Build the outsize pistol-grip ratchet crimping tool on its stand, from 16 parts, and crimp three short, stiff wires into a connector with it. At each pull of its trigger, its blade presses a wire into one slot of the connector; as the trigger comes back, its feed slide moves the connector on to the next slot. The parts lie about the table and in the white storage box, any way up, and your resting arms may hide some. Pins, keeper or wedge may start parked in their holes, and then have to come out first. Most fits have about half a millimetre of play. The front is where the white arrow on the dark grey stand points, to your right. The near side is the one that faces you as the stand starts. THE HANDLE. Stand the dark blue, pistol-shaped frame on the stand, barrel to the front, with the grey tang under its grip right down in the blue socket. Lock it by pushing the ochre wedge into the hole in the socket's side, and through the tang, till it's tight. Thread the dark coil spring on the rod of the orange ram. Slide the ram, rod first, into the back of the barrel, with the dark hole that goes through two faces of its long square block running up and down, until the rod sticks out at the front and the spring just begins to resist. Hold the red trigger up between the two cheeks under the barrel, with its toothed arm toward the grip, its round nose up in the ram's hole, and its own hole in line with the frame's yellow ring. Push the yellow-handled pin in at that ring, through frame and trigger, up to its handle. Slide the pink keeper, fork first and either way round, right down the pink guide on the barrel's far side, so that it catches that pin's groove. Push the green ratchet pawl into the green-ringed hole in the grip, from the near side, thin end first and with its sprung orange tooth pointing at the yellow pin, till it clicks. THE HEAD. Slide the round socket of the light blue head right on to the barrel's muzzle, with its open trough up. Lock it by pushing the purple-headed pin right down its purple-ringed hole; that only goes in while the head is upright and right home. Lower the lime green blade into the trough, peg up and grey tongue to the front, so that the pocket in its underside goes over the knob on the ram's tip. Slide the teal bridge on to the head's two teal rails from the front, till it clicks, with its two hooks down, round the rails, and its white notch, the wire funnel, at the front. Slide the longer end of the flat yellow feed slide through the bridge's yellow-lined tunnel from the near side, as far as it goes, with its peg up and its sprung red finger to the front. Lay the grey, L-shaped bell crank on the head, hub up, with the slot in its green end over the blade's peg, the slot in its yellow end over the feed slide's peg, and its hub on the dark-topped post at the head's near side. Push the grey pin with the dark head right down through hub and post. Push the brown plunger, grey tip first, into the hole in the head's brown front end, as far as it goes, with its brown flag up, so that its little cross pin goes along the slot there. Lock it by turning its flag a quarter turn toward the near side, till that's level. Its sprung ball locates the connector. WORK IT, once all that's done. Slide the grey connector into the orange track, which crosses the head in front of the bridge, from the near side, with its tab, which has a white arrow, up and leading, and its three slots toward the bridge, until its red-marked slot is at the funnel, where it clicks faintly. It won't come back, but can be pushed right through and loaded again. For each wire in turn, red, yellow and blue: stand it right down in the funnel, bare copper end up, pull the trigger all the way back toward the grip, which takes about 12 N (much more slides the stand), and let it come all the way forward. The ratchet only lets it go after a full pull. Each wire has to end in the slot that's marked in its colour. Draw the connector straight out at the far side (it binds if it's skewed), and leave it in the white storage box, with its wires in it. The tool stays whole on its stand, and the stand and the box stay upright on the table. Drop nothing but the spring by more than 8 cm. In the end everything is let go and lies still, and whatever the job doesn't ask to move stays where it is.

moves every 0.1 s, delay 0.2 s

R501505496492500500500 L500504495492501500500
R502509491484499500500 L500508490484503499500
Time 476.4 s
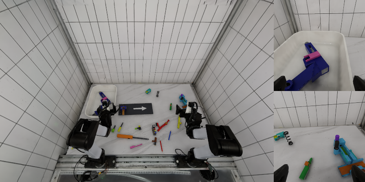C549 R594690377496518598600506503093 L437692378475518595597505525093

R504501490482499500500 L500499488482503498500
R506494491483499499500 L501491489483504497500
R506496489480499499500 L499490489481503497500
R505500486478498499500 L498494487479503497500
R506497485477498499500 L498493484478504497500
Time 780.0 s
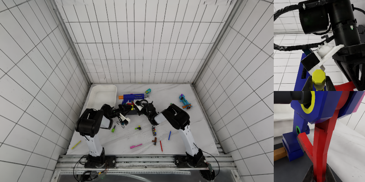C549 R493707388422518560557482580015 L491684367592501539499600501015

R500505499498500499490
R500505499
R500505499
R500505499
R500505499
R500505499
R500505499
R500505499
R500505499
R500505499
R500505499
R500505499
R500505499
R500505499
R501506501500500499490
R501507504502501499490
R501507504
R501507504
R501509500497500497490
R500511496493500497490
R500510494492499497490
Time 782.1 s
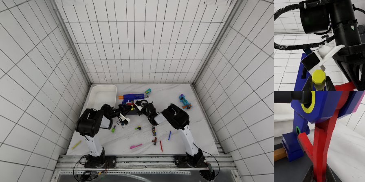C549 R492707388422516560558482580015 L491684367592501539499600501015

R500507492491499497490
R500508492491499497490
R500508493491499497490
R500507496495500498490
R501507499497500498490
R502507500498500499490
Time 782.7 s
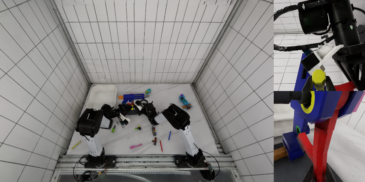C549 R493707388422518560557482580015 L491684367592501539499600501015

R501506501499500499490
R501505501
R501505500
R500504499
R500504499
R500505499
R500505499
R500505499
R500505499
R500505499
R500505499
R500504499
R500504499
R500505499
R500505499
R500505499
R500505499
R501506501500500499490
R501507504502501499490
R501507504
R501506504
R500509500497500498490
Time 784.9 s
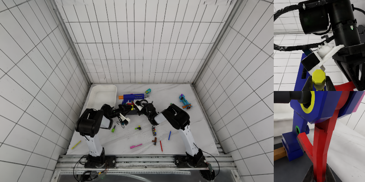C549 R493707388422517560558482580015 L491684367592501539499600501015

R500511496493500497490
R499509494492500497490
R499507492491499498490
R499508492491499498490
R499508493491499498490
R500507496494500498490
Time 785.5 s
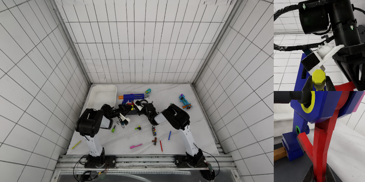C549 R493707388422518560558482580015 L491684367592501539499600501015

R501507499497500498490
R501507500498501499490
R501505501
R501504502499501499490
R501504500498500499490
R500505499
R500505499497500499490
R500505499
R500505499497500499490
R500504499
R500505499
R500504499
R500505499497500499490
R500505499
R500504499
R500505499
R500505499
R500504499
R500505499
R500506501500500499490
R501507504502501500490
R500507504
R501507504
R500509500497500498490
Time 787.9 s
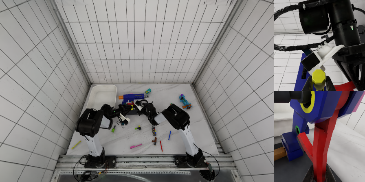C549 R493707388422517561558482579015 L491684367592501539499600501015

R499511496493500497490
R499509494492500497490
R499507492491499497490
R499508492491499498490
R499507493491499498490
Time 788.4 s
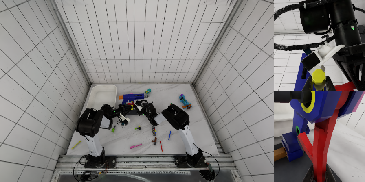C549 R493707388422517560558482580015 L491684367592501539499600501015

R500507496494500498490
R501507499497500499490
R501507500498501499490
R501505501
R501504501499501499490
R500504500498500499490
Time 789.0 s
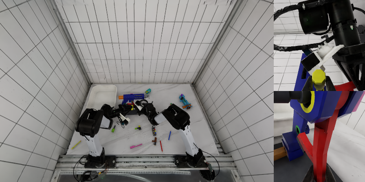C549 R493707388423518561558482580015 L491684367592501539499600501015

R500504499497500499490
R500504499497500499490
R500504499497500499490
R500504499497500499490
R500504499
R500504499497500499490
R500504499
R500505499497500499490
R500504499497500499490
R500504499
R500504499497500499490
R500504499
R500504499497500499490
R500504499497500499490
R500504499497500499490 L502500502499498500490
R500504499497500499490 L503501503499497500490
R500504499 L502501504499497500490
R500504499 L500501505
R500504499 L500500505
R500504499 L500500505
R500504499497500499490 L500500506
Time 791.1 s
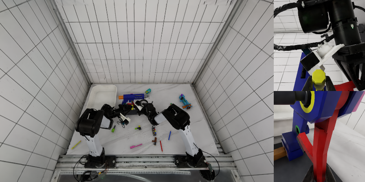C549 R493707388423518561558482579015 L491684368592501540499600500015

R500504499 L500500506
R500504499 L500500505
R500504499497500499490 L500500505
R500504499497500499490 L500500504
R500504499497500499490 L500500504
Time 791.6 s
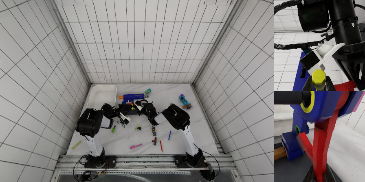C549 R493707388423518561558482579015 L492684368592501540499600500015

R500504499 L500500503
R500504499497500499490
R500504499
R500504499
R500504499
R500504499
R500504499497500499490
R500504499
R500504499
R500504499498502499490
R501503500498503499490
R501503500498505499490
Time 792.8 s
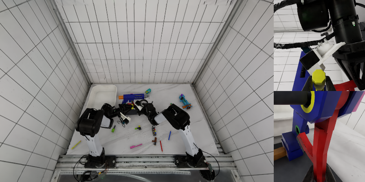C549 R493707388423518561558482579015 L492684369591501541499600500015

R501503499498506499490
R500503498498506499490
R500504497497505499490
R501504499498504499490
R502504500499504499490
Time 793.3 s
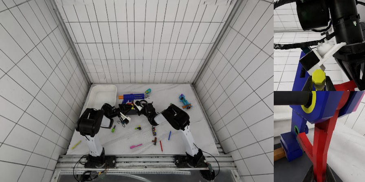C549 R493707388425518563561482577015 L492684369591501541499600500015

R501504498498503499490
R500504497497502499490
R501504498497502499490
R501504499
R501504499
R501504499
R501504499
R501504499
R501504499
R501504499
R501504499
R501504499
R501504499
R501504499
R501504499
R501504499
R501504499
R500505497496499498490
R500507495495497497490
R500507496495496497490
R501507497495495497490
R500507496495497497490
R499506495495500497490
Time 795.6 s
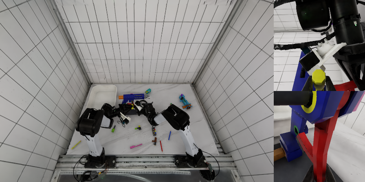C549 R493707388424518563560482578015 L492684369591501540499600500015

R500506496495499498490
R501506497495498498490
R500506497495498498490
R499505496496499498490
R498501497496499500490 L500500498
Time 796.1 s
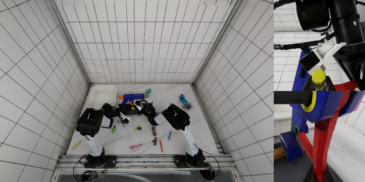C549 R493708388425520562559481578015 L492684370591501541499600499015

R498501496496499500490 L500500497
R498501496496499500490 L500500497
R498501497496499500490 L500500497
R498501496496499500490 L500500497
R498501496496499500490 L500500497
R498501496496499500490 L500500497
R498501496496499500490 L500500497
R498501496496499500490 L500500497
R498501496496499500490 L500500497
R498501496496499500490 L500500498
R498501496496499500490 L500500498
R498501496496499500490 L500500498
R500500498497499499490 L500500498501502500490
R502499500498500498490
R502500500 L500500499501503500490
R502500500 L500500500501504499490
R502500500 L499501502501504499490
L498500504501504499490
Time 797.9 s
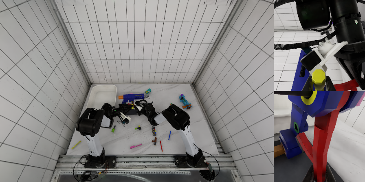C549 R493708388425520562559480578015 L492685370591501541499600500015

L499500504500503500490
L500500503
L500500503
L500500503
L500500503
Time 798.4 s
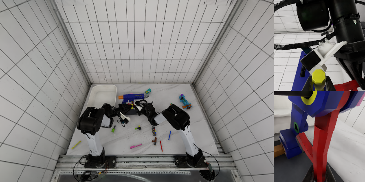C549 R493708388425520562559480578015 L491685370592500539499600502015

L500500503
L500500503
L501500503
L501500503
R502500500 L501500503
